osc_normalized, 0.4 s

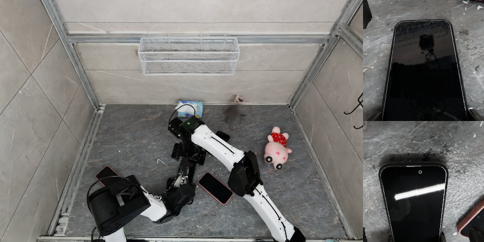R 340 43 65, -4 0 -100, -26 -97 1, 91. L 267 65 13, 80 -20 -57, -25 -97 0, 74. Camera -108 68 899, 63 1 -77, 1 -100 0

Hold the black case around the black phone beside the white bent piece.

[0.003, -0.001, 0.006, 0.000, 0.000, 0.000, -1.00, 0.006, -0.004, 0.001, 0.000, 0.000, 0.000, -0.23]
